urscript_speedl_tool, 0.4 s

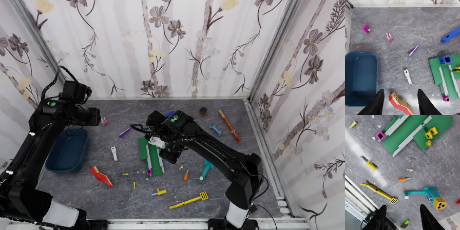R -1 689 360, 0 99 13, 47 -11 88, 45. L -337 618 490, -1 85 52, 100 0 1, 45. Camera 903, 0 77 64, 100 0 0

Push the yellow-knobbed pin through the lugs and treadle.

speedl(in_tool([0.070, -0.080, 0.024, 0.01, -0.05, -0.45]), a=5) # right
rq_move(128) # right
speedl(in_tool([0.000, 0.000, 0.000, 0.00, 0.00, 0.00]), a=5) # left
rq_move(128) # left
